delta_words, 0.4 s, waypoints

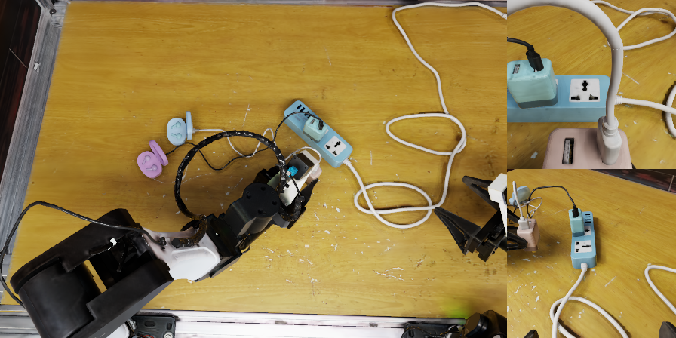R 321 635 170, -64 34 69, 73 1 68, 73. L 88 718 235, 65 38 65, 70 1 -71, 40. Camera 793, -1 95 33, 100 1 0

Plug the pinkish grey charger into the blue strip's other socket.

R right 0 tipaway 0 close 1 L right 4 up 10 away 3 tipaway 2 cw 1 tipright 3 close 11
